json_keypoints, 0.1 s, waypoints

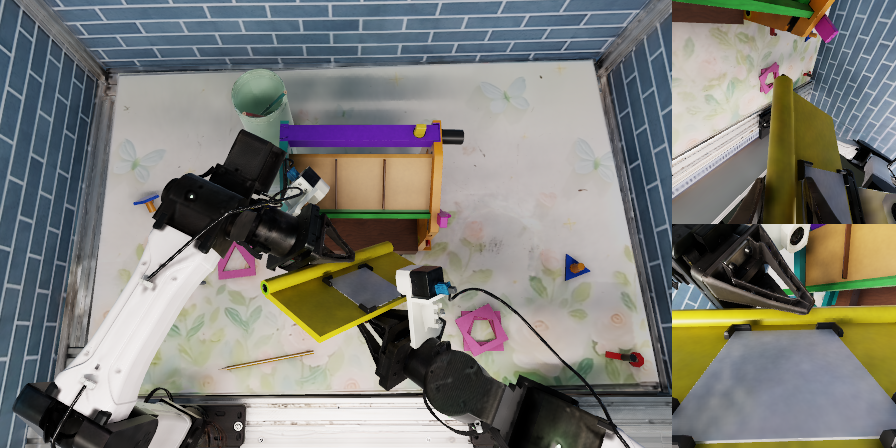R 181 -11 278, 54 68 -50, 33 -72 -61, 14. L 265 24 265, -23 -78 -58, 15 -62 77, 28. Camera 154 18 868, 26 2 -97, -1 -100 -2
{"right": {"points": [116.5, -92.4, 337.7, 175.4, 1.1, 288.1, 186.6, -23.1, 267.3]}, "left": {"points": [293.0, 118.3, 333.9, 268.9, 9.5, 283.3, 261.8, 39.3, 245.9]}}

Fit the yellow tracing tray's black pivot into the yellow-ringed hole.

{"right": {"points": [115.6, -94.2, 338.5, 177.5, -4.0, 288.2, 184.5, -18.0, 275.7]}, "left": {"points": [293.0, 118.0, 334.4, 268.9, 9.5, 283.2, 261.7, 39.2, 246.1]}}
